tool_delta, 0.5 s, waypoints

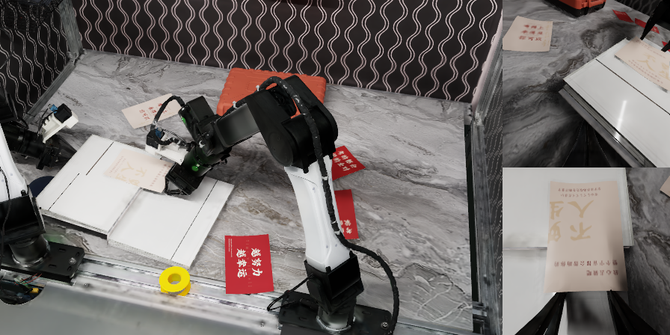R -173 897 882, -57 80 20, 35 1 94, 56. L -415 914 977, 81 56 17, 33 -20 -92, 0. Camera 938, 0 70 72, 100 0 0

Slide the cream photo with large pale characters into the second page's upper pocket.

R510499508500497501499 L500500500500500500500
